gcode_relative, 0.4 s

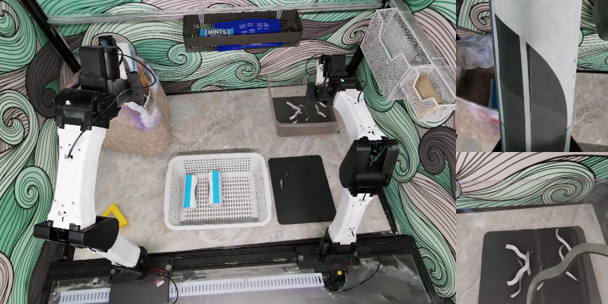R 540 -338 195, 63 -5 -78, -8 -100 1, 4. L 420 254 420, 81 5 -58, 8 -100 2, 41. Camera -88 15 919, 49 -2 -87, -7 -100 -2

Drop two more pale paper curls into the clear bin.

T1 G91 G1 X0.2 Y0.2 Z-1.4 A0.1 B0.1 C0.1 S51.8
T2 G91 G1 X76.9 Y55.1 Z-23.3 A0.2 B-6.6 C1.1 S39.3
